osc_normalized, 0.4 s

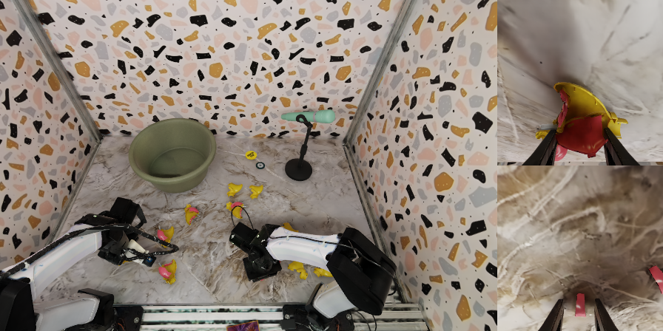R 120 -143 13, -1 -1 -100, 28 -96 1, 29. L 188 297 43, 18 20 -96, -92 39 -9, 44. Camera -161 -72 876, 65 -4 -76, -2 -100 3

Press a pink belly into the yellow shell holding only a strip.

[0.000, 0.000, 0.000, 0.000, 0.000, 0.000, 0.37, 0.000, 0.006, -0.002, 0.000, 0.000, 0.000, 1.00]
